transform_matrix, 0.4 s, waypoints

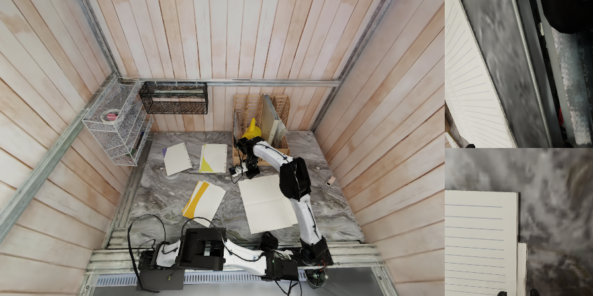R 380 -99 34, -12 -3 -99, 98 17 -12, 17. L 67 -138 25, 69 -25 -68, -63 26 -73, 57. Camera -113 68 884, 63 -2 -77, -2 -100 1
right matrix: -0.174 0.978 -0.116 0.380 0.985 0.172 -0.028 -0.099 -0.007 -0.119 -0.993 0.034; gripper: 0.017
left matrix: -0.361 -0.628 0.689 0.067 -0.932 0.258 -0.253 -0.138 -0.019 -0.734 -0.679 0.025; gripper: 0.057

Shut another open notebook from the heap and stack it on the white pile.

right matrix: -0.174 0.978 -0.116 0.380 0.985 0.172 -0.026 -0.099 -0.005 -0.118 -0.993 0.034; gripper: 0.016
left matrix: -0.352 -0.623 0.698 0.068 -0.936 0.253 -0.246 -0.136 -0.023 -0.740 -0.672 0.024
